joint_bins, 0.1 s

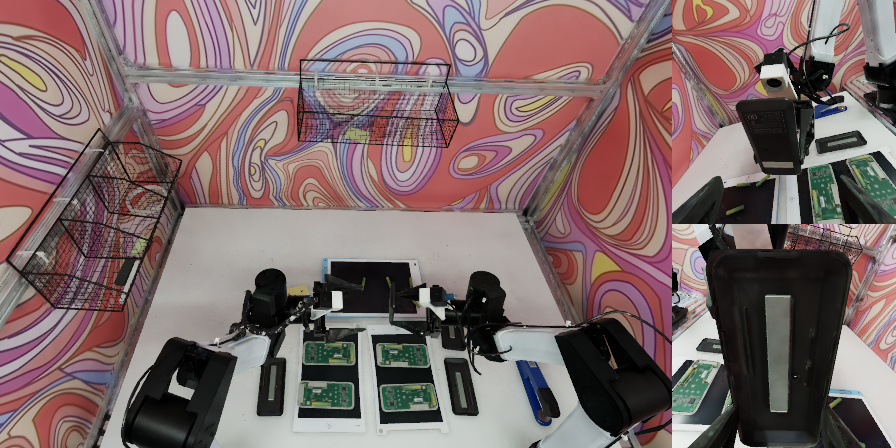R joints 18 98 36 48 -65 -25, 307 -54 164, 14 98 -11, 97 -12 21, 58. L joints -20 93 38 51 70 24, 284 40 213, 2 -100 -2, -94 -1 -33, 79. Camera -87 114 894, 66 -4 -75, -3 -100 3

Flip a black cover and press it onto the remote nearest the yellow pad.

133 132 131 131 130 128 47 128 128 128 129 128 127 224
